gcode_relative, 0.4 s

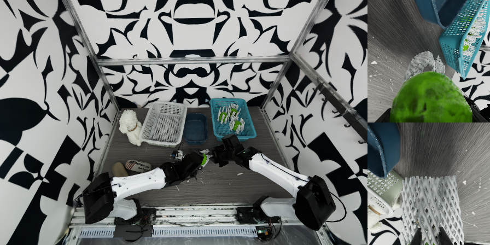R 263 -81 132, 34 56 -76, -80 -25 -54, 18. L 227 -14 163, 63 -48 -61, 51 -34 79, 68. Camera -127 63 907, 63 0 -78, -1 -100 0

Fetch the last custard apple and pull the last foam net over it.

T1 G91 G1 X0.0 Y-0.3 Z0.4 A0.0 B0.0 C0.0 S6.1
T2 G91 G1 X0.3 Y0.2 Z0.2 A0.3 B-0.2 C-0.3 S58.1
